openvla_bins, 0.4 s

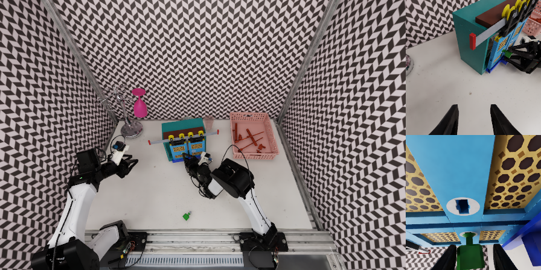R -98 120 933, -61 -59 53, 1 66 75, 43. L -321 111 785, 50 -23 83, 82 44 -37, 36. Camera 878, -1 -64 -77

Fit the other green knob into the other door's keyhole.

128 128 128 128 128 128 118 128 128 128 128 128 128 100
